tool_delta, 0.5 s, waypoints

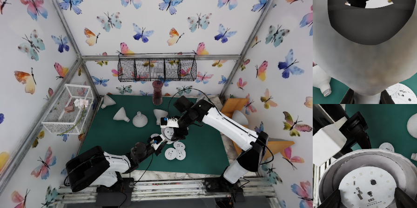R 91 649 363, -47 88 -5, -5 3 100, 77. L 54 717 359, 79 9 61, 59 20 -78, 33. Camera 885, 0 75 66, 100 -1 0

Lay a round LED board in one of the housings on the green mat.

R506502498496503499495 L500500500500500500467
